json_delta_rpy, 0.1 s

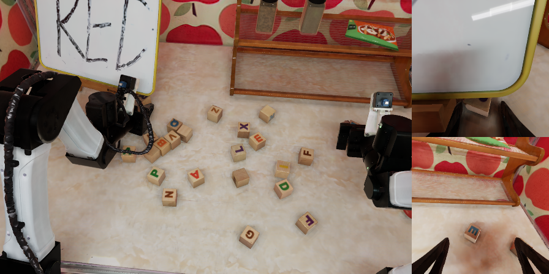R 390 -340 88, 90 -18 -39, -13 -98 16, 95. L 478 218 12, 89 -26 -37, -28 -96 0, 50. Camera -119 4 712, 58 4 -81, 7 -100 1

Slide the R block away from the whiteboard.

{"left": {"rotation": {"roll": -0.1, "pitch": -0.2, "yaw": 0.1}, "grip": 0.47}}
